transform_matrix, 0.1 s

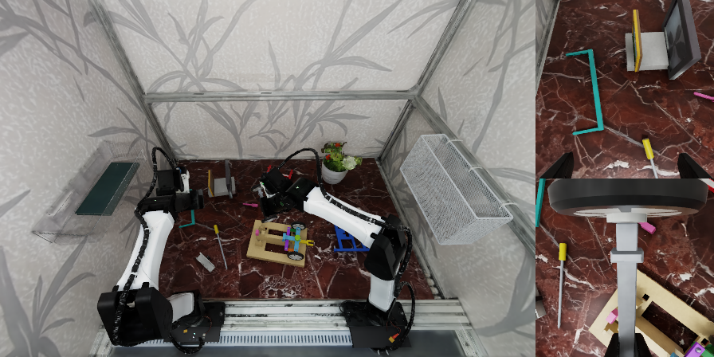R 312 59 191, 32 39 -86, 41 -88 -24, 10. L 338 339 220, 63 5 -78, 10 -99 2, 76. Camera -119 46 888, 64 1 -77, 0 -100 -1
right matrix: 0.853 0.411 0.322 0.312 0.278 -0.879 0.387 0.059 0.442 -0.240 -0.864 0.191; gripper: 0.010
left matrix: 0.773 0.102 0.626 0.338 0.093 -0.995 0.048 0.339 0.627 0.021 -0.779 0.220; gripper: 0.076

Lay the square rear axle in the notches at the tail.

right matrix: 0.981 0.050 0.189 0.271 0.022 -0.988 0.151 0.071 0.195 -0.144 -0.970 0.148; gripper: 0.000
left matrix: 0.762 0.119 0.637 0.338 0.090 -0.993 0.078 0.344 0.642 -0.002 -0.767 0.221; gripper: 0.077
